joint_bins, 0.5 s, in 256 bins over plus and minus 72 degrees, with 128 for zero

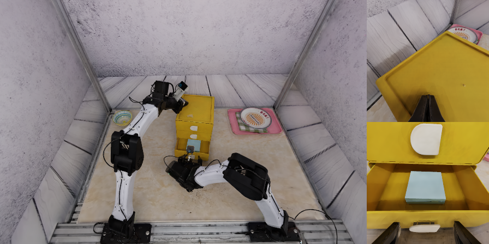R joints 63 124 70 -3 61 50, 338 20 49, 90 -18 -40, -18 -98 4, 66. L joints -17 127 119 -28 33 22, 557 46 236, 51 -71 -48, -81 -58 -1, 0. Camera -143 59 872, 66 0 -75, -1 -100 -1

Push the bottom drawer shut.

115 135 137 140 118 112 195 128 128 128 128 128 128 0
